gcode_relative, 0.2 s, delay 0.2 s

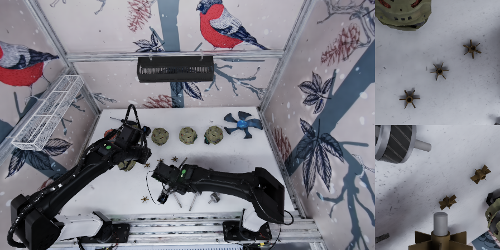R 209 5 132, 55 16 -82, 41 80 43, 44. L 286 133 194, 48 -25 -84, -43 -90 2, 33. Camera -121 -56 880, 64 0 -77, -2 -100 -1

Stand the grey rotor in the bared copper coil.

T1 G91 G1 X-0.5 Y1.6 Z-0.7 A-2.8 B-1.8 C1.5 S0.0
T2 G91 G1 X-4.9 Y-17.0 Z13.4 A-0.2 B1.0 C-2.5 S32.3
